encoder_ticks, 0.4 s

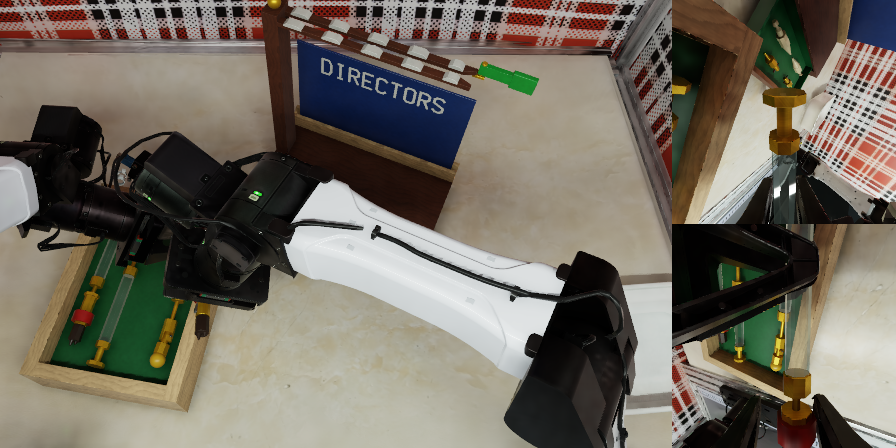R joints 59 119 110 -59 -11 63, 229 131 158, 3 41 -91, -4 -91 -41, 36. L joints -4 101 64 -47 58 -25, 312 140 132, 0 -85 -52, 30 -50 81, 14. Camera -6 0 755, 47 -4 -88, -2 -100 3
2724,3400,3294,1377,1926,2764,36,2002,3194,2781,1508,2711,1768,14

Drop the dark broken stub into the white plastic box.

2747,3365,3252,1384,1934,2788,36,2008,3195,2782,1502,2711,1772,0
